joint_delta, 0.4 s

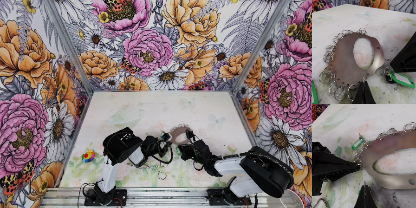R joints 41 84 13 38 -1 26, 249 -83 41, 63 57 -53, 43 -82 -37, 1. L joints -44 119 30 66 16 5, 280 -28 19, 46 -81 -37, -87 -50 1, 2. Camera -138 58 886, 65 0 -76, 0 -100 0

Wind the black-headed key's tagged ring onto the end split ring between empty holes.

R452544535523402536499 L500500500500500500498
